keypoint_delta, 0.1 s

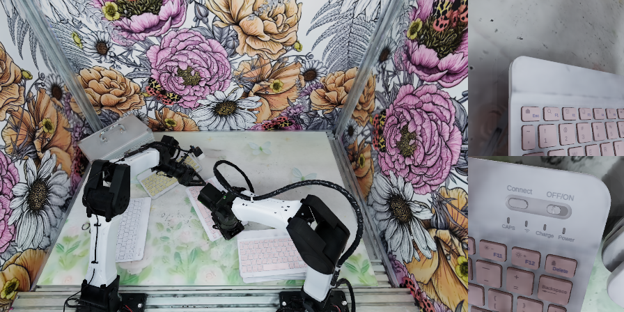R -29 819 371, -8 98 17, 56 19 -81, 40. L -133 818 564, 79 61 -8, 35 -55 -76, 41. Camera 877, 0 76 65, 100 0 0

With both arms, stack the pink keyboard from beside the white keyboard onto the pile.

R493472511481486521484502517 L506468504508487509519477509
